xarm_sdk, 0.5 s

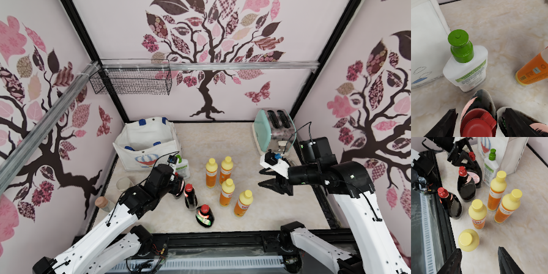R 149 -158 323, 25 72 -65, 94 -34 -1, 44. L 235 172 178, 69 -25 -68, -34 -94 -1, 54. Camera -107 49 856, 64 -2 -76, -3 -100 0
right.set_servo_cartesian([149.4, -158.1, 323.0, -179.2, -49.4, 69.8])
right.set_gripper_position(421)
left.set_servo_cartesian([235.2, 172.4, 177.6, -179.4, -46.9, -20.4])
left.set_gripper_position(513)

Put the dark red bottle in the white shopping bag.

right.set_servo_cartesian([149.2, -158.0, 323.0, -179.0, -49.4, 69.7])
right.set_gripper_position(427)
left.set_servo_cartesian([236.0, 172.4, 178.0, -179.8, -47.0, -20.3])
left.set_gripper_position(0)
